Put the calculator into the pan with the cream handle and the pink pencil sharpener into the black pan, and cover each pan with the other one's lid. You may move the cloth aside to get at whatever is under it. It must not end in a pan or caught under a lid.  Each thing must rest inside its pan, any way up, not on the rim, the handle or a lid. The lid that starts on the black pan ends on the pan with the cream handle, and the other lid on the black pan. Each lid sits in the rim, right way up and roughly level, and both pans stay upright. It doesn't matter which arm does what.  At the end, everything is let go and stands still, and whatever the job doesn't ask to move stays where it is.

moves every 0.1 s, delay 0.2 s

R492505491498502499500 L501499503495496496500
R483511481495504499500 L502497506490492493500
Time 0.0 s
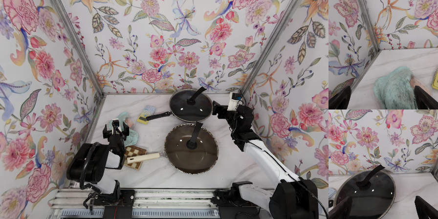C551 R574650386492518598599513506096 L422684372464510593591524533096

R477515473493506498500 L502494509487488489500
R480514469493509498500 L502497509484486488500
R487514470493512498500 L498511504478484487500
R490517471492513498500 L497518500475483487500
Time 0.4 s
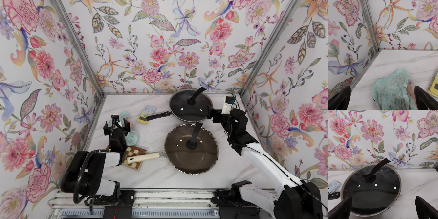C551 R565654380490523597599511507096 L423679376460516590591519537096

R491519471491514498500 L497516498476483487500
R491519471491515498500 L498512497478483486500
R491518470492515498500 L498512497478484486500
R492515471493515498500 L499515496477484486500
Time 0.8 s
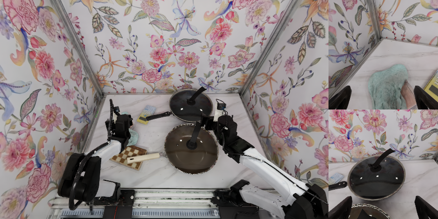C551 R556659371496530595600508502096 L425678380453537580588513545096

R493512472493516498500 L500515494477485486500
R492510473494516499500 L500513493478485485500
R491508473494516499500 L502511493480486484500
R491508472495516499500 L503510494480486483500
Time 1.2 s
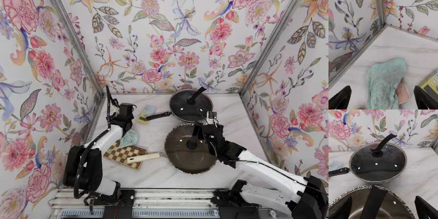C551 R548666361503540592600505495096 L426677384451557566583509555096

R492509472495516499500 L502509494480487482500
R492509471495516499500 L501508494480486482500
R493509471495516499500 L502508492481487482500
R493509471496515499500 L504508492481487482500
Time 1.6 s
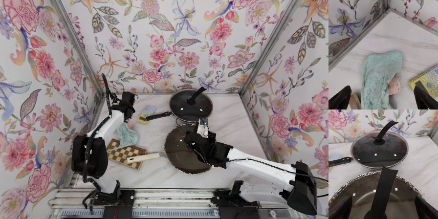C551 R540671352510548587599502487096 L428676388455574551578504563096

R495508473496515499500 L502509488484491487500
R498505476497513498500 L500509486488494492500
R500502480499512498500 L499510484491496496500
R505498487500509498500 L499507489493497499500
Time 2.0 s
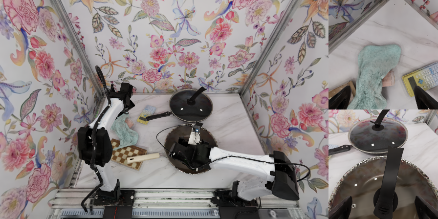C551 R533677342519555581597501477096 L429676390464585537572500570096

R505498489500507498500 L498504493495498500500
R504497491500505497500 L497503495496498500500
R500498490499504497500 L497502497
R499499490499503497500 L498501498
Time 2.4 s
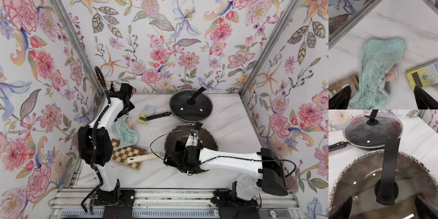C551 R531678338524557579595502470096 L429677387465588532570502571096

R500499491499503497500
R501499492499503497500
R500499492498503496500
R500499493499502496500
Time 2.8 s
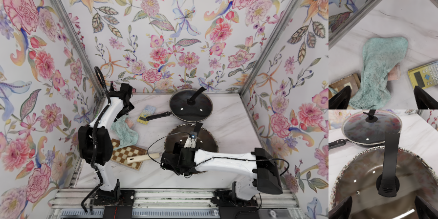C551 R529679336526558577594502467096 L429678386465589530569503572096

R502497494499502496500
R505496496500501496500
R505495498500501496500
R505495498500500496500
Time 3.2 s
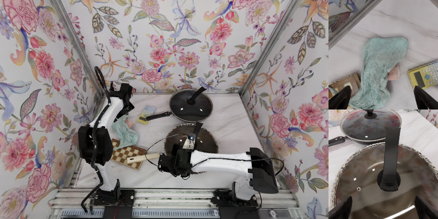C551 R528680334527559576594502465096 L429678386465589530569503572096

R504495499500500496500
R504495499500500496500
R504495499501500496500
R503497499501500497500
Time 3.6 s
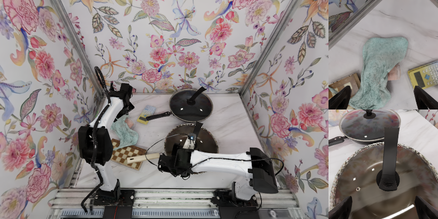C551 R528680334528559576594501465096 L429678386465589530569503572096

R503499500
R501498501
R500498501
R500498502
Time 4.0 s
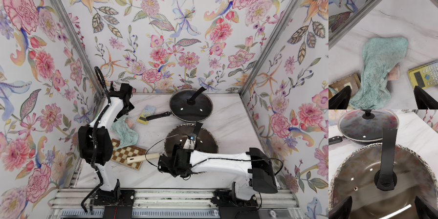C551 R529680333529559575594499465096 L429678386465589530569503572096

R500499502
R499499502
hold
hold
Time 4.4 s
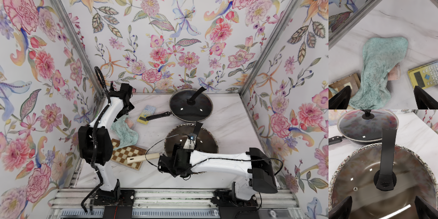C551 R529679333530559575594498465096 L429678386465589530569503572096

hold
hold
hold
L497509504501500501484
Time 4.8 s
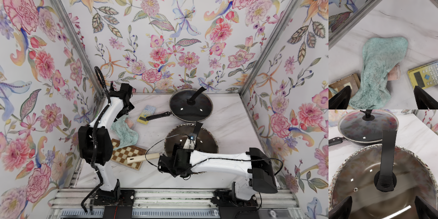C551 R529679333530558576594498465096 L429678386465589530569503572096

L495517508501500501484
L493526511500500501476
L491533510498500501484
R505509509499502499500 L490535510498501501476
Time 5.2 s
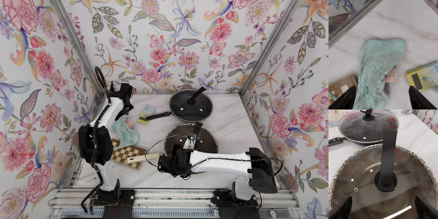C551 R529679334529558576594499465096 L429679388465588532569501572076

R509517518499504499500 L491533510498501500484
R513525524499505499500 L492531510499501500478
R515529526499506498500 L494529510499501500486
R508521518500503499500 L497523505499502500493
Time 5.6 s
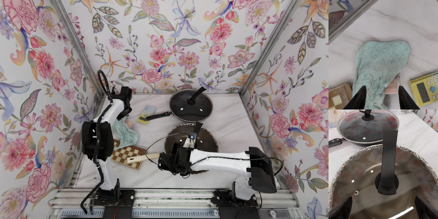C551 R530681336531558575593500462096 L426688392464588530568503573046

R504517516 L498523502
R504514515 L498523500
R505511512 L498520499
R506510512 L499521498
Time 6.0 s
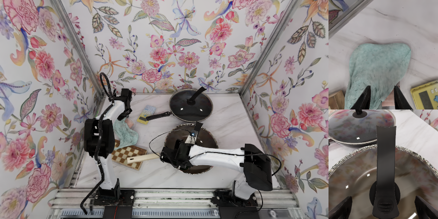C551 R533688342535558574591499458096 L425694395464588531568502573036

R504508511 L500521497
R505508510 L500520496
R504505507 L500517495
R503503504 L500516496
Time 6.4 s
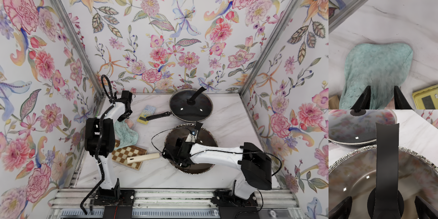C551 R535691346535558573591499458096 L424698395464588532568502573036

R503501502 L500516496
R503501501 L500518495
R504500500 L500516494497501499500
R504500500 L500513494497501499500
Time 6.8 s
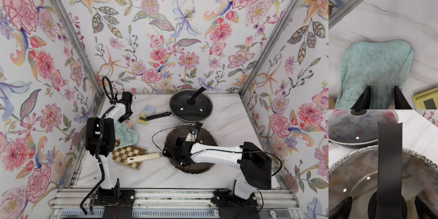C551 R535692348534558574591499459096 L424701396464587532569502573036

R504500500 L500511493497501499500
R502498500500500501460 L500512493496501499464
R501497500500500501460 L500512493496501499464
R500497500500500501460 L501511492496501499486
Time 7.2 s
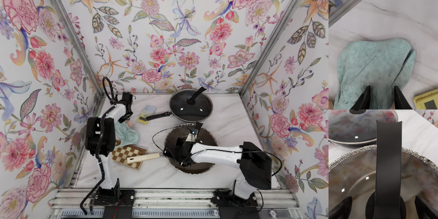C551 R536693348535558574591497459087 L424702396464587533568501573025

R500499500500500501460 L501510492496501499489
R500500500500500500460 L501509493496501499489
R499500500500500501467 L501508493496501499489
R499500500500500501467 L501507493496501499490
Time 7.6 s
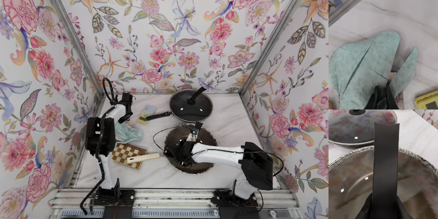C551 R536692347535558574591497459034 L424702396464587533569501573012

R499500500500500501467 L501507493496501499490
R499498500 L501507493496501499490
R499496500 L501507493496500499490
R499496500 L501507493496500499490
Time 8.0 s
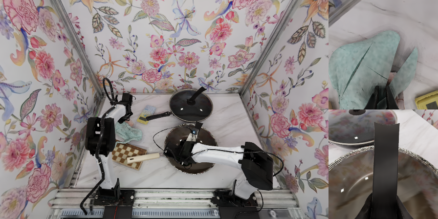C551 R536692347535558573591497459034 L424703396464587533569501572012

R499496500 L501507493496500499490
R499496500 L501507493496500499490
R499496500 L501506494497500499490
R498496500 L501506494497500499490
R498496500 L501506494497500499490
R498496500 L501506494497500499490
R498496500 L501506494497500499490
R498496500 L501506494497500499490
R498491500 L501492494497500499490
R498485500 L501478494497500499490
R499480501 L501465494497500499490
R499475502 L501453497
R501468504504500499490 L501443501
R502461506507500498490 L501436504505500500490
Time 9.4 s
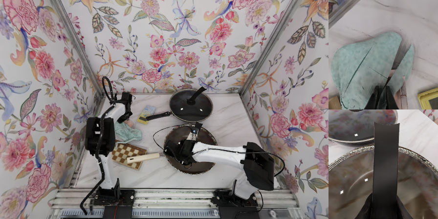C551 R535691346533563570591497459034 L424701394464589528569505572011

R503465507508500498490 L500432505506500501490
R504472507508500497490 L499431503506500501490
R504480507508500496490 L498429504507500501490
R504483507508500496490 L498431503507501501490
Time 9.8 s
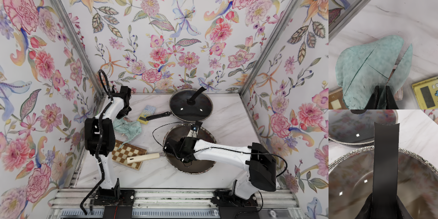C551 R534686346532565569591498459034 L425689394466590525570507572011

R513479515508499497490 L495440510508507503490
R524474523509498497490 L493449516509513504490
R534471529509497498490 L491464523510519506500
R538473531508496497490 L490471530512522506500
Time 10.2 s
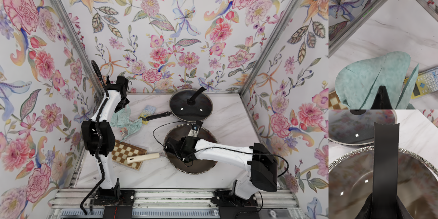C551 R536685346533565569591497460034 L424674396466589529572504569000

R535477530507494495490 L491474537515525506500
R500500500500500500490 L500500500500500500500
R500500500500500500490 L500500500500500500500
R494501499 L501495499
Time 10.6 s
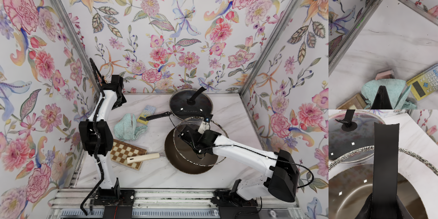C551 R550678353533563570592496460034 L420674400470589535583506556000

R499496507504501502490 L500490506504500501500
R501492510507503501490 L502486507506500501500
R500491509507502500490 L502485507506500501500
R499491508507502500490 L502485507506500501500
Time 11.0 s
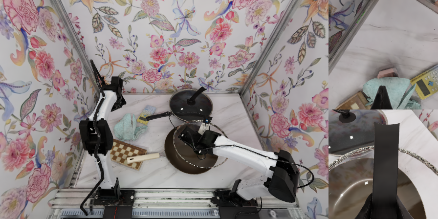C551 R549680350532567567592494462034 L420677398471591530582508556000

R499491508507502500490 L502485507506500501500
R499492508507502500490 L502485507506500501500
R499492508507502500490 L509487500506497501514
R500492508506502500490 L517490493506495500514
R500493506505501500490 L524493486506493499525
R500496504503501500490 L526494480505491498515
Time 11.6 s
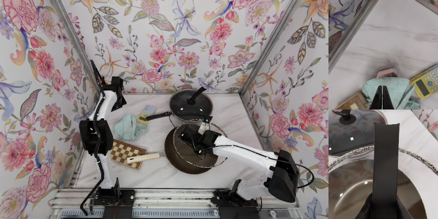C551 R549680351532566568592496461034 L421678398471590531582507557008

R500497503 L514490486506491499507
R500499501 L511489488506490499514
R500499501 L509491487505491500514
L510493486504491500508
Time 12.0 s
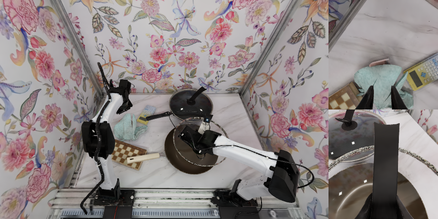C551 R549678352532564570592497460034 L430679394472591531580505560030

L508493488504493500500
L506492490504494500515
L503492489503494501515
L504491490503494501507
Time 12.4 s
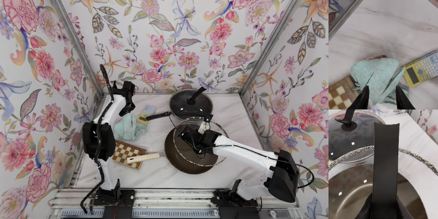C551 R549678352532564570592497460034 L434680391471591530577503564045

L505491490503495501500
L504492489503495501500
L503493488502495501500
L502492488502495501500
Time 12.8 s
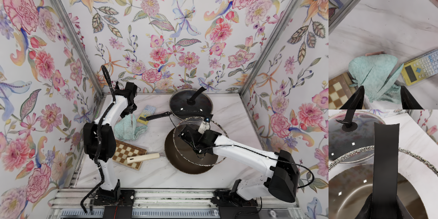C551 R549678352532563570592497460034 L437680390471591531574501567055

L500492491502496501500
L498492491502497501500
L496492492502497502500
L496491493502498502500
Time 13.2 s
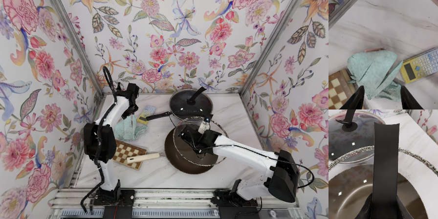C551 R549678352532563570592497460034 L438680388471591530573500569055

L496491494502498502500
L497491495
L497492496
L498495497
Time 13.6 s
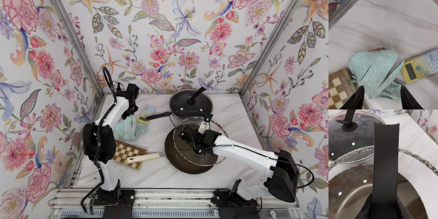C551 R549678352532563570592497460034 L438680388470590531572500569055

L499499497
L499502498
L500502499
hold
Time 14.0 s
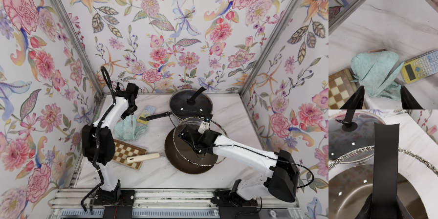C551 R549678352532563570592497460034 L437678387469590532571500570055

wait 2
L498509503499500499494
L496518505498500499494
L495527508497500499490
L495533511497501499493
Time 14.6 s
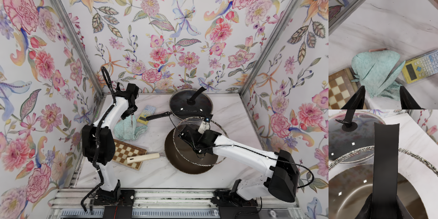C551 R549678352532563570592497460034 L437678386468590531571501570052

L493537513497501498490
L493540513496501498493
L495539513496501498492
L497537513497502497495
